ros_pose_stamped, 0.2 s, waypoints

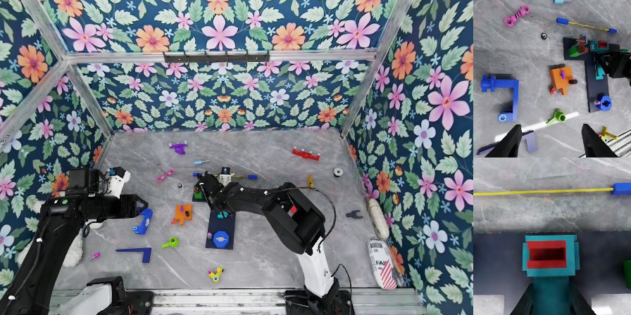R 354 -13 36, 55 -1 -83, -6 -100 -4, 34. L 246 256 184, 45 -39 -80, -14 -92 37, 61. Camera -119 -67 883, 62 1 -78, 0 -100 -1
right_pose: {position: {x: 0.3540, y: -0.0131, z: 0.0358}, orientation: {x: -0.957, y: 0.035, z: -0.288, w: 0.008}}
right_gripper: {position: 0.0335}
left_pose: {position: {x: 0.2461, y: 0.2555, z: 0.1837}, orientation: {x: 0.949, y: -0.023, z: 0.243, w: 0.202}}
left_gripper: {position: 0.0613}

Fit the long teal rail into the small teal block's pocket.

right_pose: {position: {x: 0.3480, y: -0.0118, z: 0.0367}, orientation: {x: -0.956, y: 0.031, z: -0.292, w: -0.005}}
right_gripper: {position: 0.0227}
left_pose: {position: {x: 0.2462, y: 0.2555, z: 0.1836}, orientation: {x: 0.949, y: -0.023, z: 0.243, w: 0.201}}
left_gripper: {position: 0.0618}
